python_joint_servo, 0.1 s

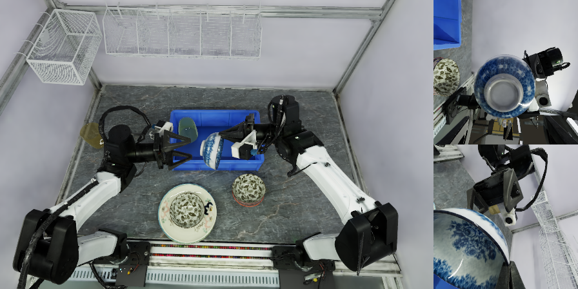R joints 22 81 67 -15 -61 -86, 287 -29 313, 7 97 -22, 52 15 84, 3. L joints -13 72 36 30 68 -91, 261 81 268, 13 -99 -4, 12 -2 99, 75. Camera -104 -15 930, 50 1 -86, 3 -100 1
right.servo_j([0.391, 1.414, 1.167, -0.259, -1.063, -1.494])
right.gripper.move(0.003)
left.servo_j([-0.229, 1.254, 0.621, 0.530, 1.192, -1.582])
left.gripper.move(0.075)

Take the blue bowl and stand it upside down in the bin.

right.servo_j([0.390, 1.403, 1.158, -0.258, -1.056, -1.486])
right.gripper.move(0.000)
left.servo_j([-0.229, 1.254, 0.621, 0.532, 1.192, -1.582])
